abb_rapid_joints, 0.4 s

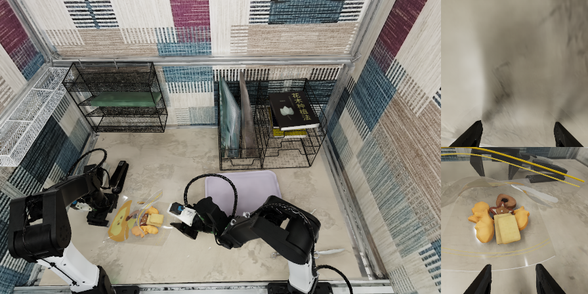R joints 56 106 40 41 -12 -12, 233 97 79, 32 85 -42, 94 -32 9, 44. L joints 12 99 55 -46 -2 -70, 275 368 21, 0 3 -100, 99 -13 -1, 70. Camera -123 -68 909, 63 0 -77, -2 -100 -2
T_ROB_R: MoveAbsJ [56.2,106.0,40.0,40.9,-11.9,-12.0], vmax, fine, tool0;
T_ROB_R: g_MoveTo 44.0;
T_ROB_L: MoveAbsJ [12.3,98.7,55.3,-45.5,-1.6,-70.4], vmax, fine, tool0;
T_ROB_L: g_MoveTo 69.8;

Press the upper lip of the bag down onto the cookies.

T_ROB_R: MoveAbsJ [52.1,89.5,31.9,30.7,-7.7,-8.4], vmax, fine, tool0;
T_ROB_R: g_MoveTo 43.5;
T_ROB_L: MoveAbsJ [12.9,95.1,60.6,-54.5,-1.5,-69.8], vmax, fine, tool0;
T_ROB_L: g_MoveTo 54.9;
